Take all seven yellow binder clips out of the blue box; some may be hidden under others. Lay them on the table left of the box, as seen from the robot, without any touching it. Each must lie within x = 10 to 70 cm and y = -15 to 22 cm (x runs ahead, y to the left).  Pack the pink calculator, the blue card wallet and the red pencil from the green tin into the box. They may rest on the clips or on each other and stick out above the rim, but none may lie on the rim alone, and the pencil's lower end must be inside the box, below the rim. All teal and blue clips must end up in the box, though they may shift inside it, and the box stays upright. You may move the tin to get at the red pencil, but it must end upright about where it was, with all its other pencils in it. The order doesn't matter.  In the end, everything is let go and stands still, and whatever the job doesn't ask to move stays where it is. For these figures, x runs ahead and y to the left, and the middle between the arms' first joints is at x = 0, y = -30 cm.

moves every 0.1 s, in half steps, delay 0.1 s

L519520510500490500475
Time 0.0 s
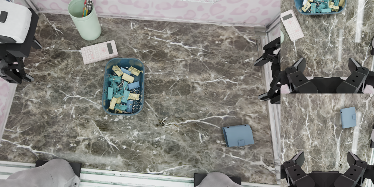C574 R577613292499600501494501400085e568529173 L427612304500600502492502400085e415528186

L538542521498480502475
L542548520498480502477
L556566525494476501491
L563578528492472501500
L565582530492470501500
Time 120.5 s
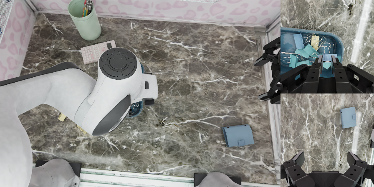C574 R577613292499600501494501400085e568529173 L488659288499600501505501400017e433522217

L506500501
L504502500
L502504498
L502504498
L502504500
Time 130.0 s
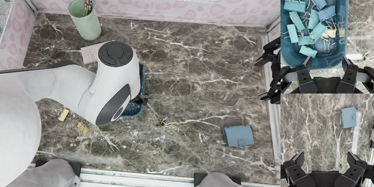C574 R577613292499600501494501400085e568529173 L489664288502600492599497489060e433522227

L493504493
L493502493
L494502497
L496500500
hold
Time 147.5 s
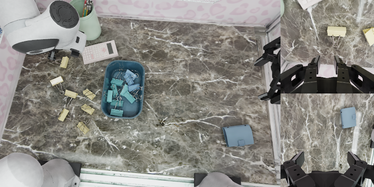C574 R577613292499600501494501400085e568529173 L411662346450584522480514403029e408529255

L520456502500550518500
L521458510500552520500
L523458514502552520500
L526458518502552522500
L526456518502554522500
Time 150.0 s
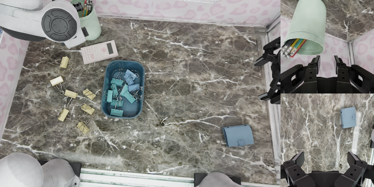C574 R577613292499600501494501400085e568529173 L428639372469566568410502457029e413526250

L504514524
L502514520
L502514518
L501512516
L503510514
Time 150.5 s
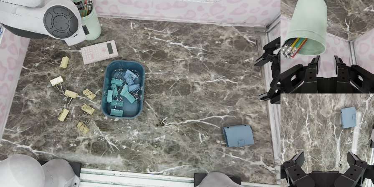C574 R577613292499600501494501400085e568529173 L428640374468566568410501457029e412527252

L501506508
hold
hold
L500494498
L500494496
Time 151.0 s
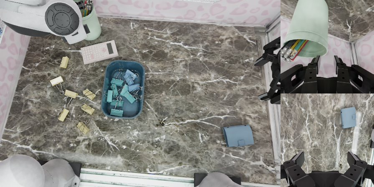C574 R577613292499600501494501400085e568529173 L428642376469567567409500458029e410528255

L500494496
L500494496
L498494496
L498494496
L498494496
L498494496
L496506502
L493520511
L493520511
L495532514
L499540516
L502546520499498494500
L504542520499498492500
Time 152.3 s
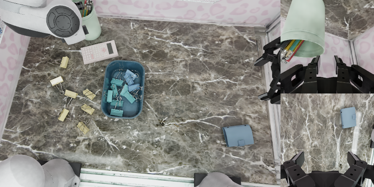C574 R577613292499600501494501400085e568529173 L426643376467566568409497458029e410529256

L506540522499498492500
L504538522499498492500
L504536522499498492500
L504538522499498492500
L504536522501498492500
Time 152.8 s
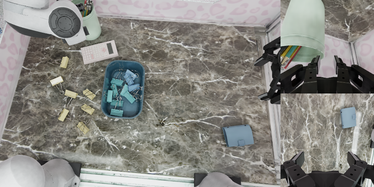C574 R577613292499600501494501400085e568529173 L426647378467566567409497458029e407531259

L506532518501498492500
L507528515501498492500
L507522513499498494500
L507520511501498494500
L507518511501498494500
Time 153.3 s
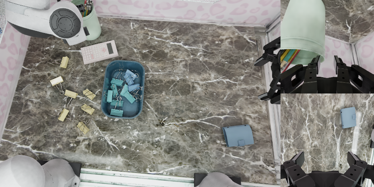C574 R577613292499600501494501400085e568529173 L426649379467566567409498458029e406532262

L507518511499498494500
L505518510499498494500
L503514508
L501510506
hold
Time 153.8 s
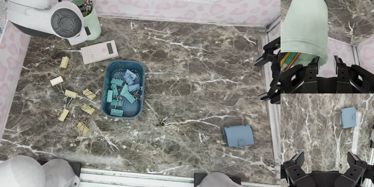C574 R577613292499600501494501400085e568529173 L426651380469567567409500458029e405534264

hold
L500494498
L500492498
L500494496
L500494496
L500494496
L500494496
L500494496
L500494496
L498494496500500502472
L498494496500500502472
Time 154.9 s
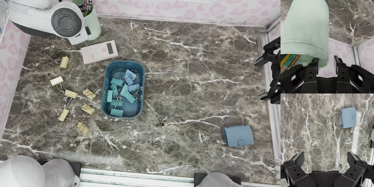C574 R577613292499600501494501400085e568529173 L427652381469567567409501458028e404535265

L500494496500500502473
L500496496500500500488
L499498494500500500494
L500498496500500500494
L500498496500500500494
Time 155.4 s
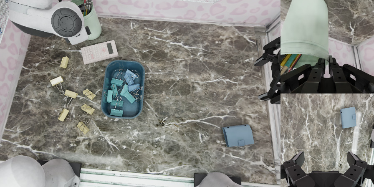C574 R577613292499600501494501400085e568529173 L426651381469567567409500458007e404534264

L500498496
hold
hold
hold
L500486498
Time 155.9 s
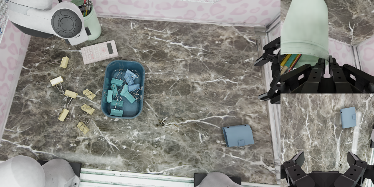C574 R577613292499600501494501400085e568529173 L426651380469567567409500458007e405534264

L500476496
L499466486
L498462478
L495462466
L494464458
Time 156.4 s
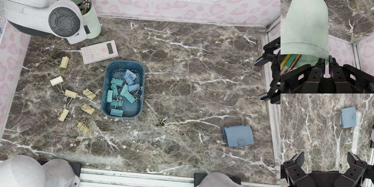C574 R577613292499600501494501400085e568529173 L427647379469566568409501458007e407532260

L492472436496490500494
L490482417496482500494
L489488403498478500494
L490492394500476500494
L488490415500480502494
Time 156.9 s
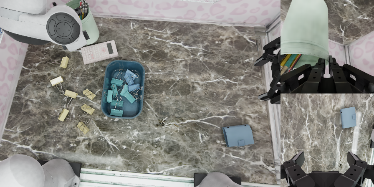C574 R577613292499600501494501400085e568529173 L426644367465567565413501451007e414526250

L488490415500478502494
L488488415500476502494
L492490432500480500494
L493488426502480500494
L495488420502478500494
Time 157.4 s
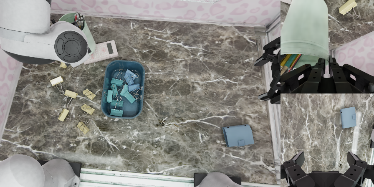C574 R577613292499600501494501400085e568529173 L424644351456568559420499440007e425523238

L500488432502482500494
L501488426502482500494
L503486419502480500494
L504488433502484500494
L502486430502484502494e535506417
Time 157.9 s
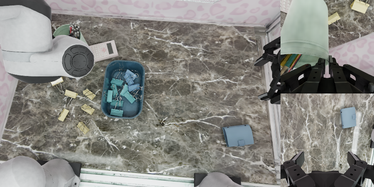C574 R577613292499600501494501400085e568529173 L422644337448568552430500429007e434522226

L499486422502482502494e528510409
L500486436500486502494
L500488434500486502494
L498488436498486502494
L497490444496488502494
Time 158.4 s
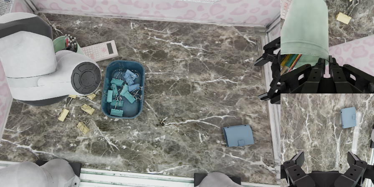C574 R577613292499600501494501400085e568529173 L422644323442567546439502421007e439524213

L500500458496494502494
L502510474
L503520486
L507524493
L512524499
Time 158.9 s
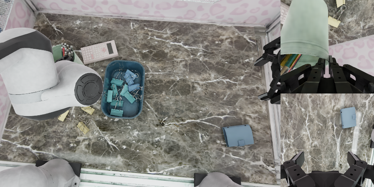C574 R577613292499600501494501400085e568529173 L420645316438566543443501418007e440525206

L514520505e487490537
L515522509e484488544
L515526509496502496494
L515532509494500497494
L515536507494500497494
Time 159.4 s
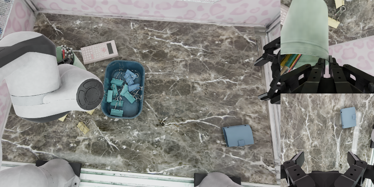C574 R577613292499600501494501400085e568529173 L420647315438565544443502418007e440525207

L515532509492502497494
L517526511494502497494
L519518512494502497494
L519514514494502497494
L520512516494502497494
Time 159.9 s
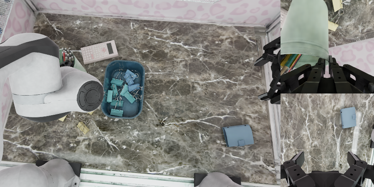C574 R577613292499600501494501400085e568529173 L419650314438565543444501417007e440524210

L520512516494502497494
L517512514494502497494
L513512511
L509512505
L502508502
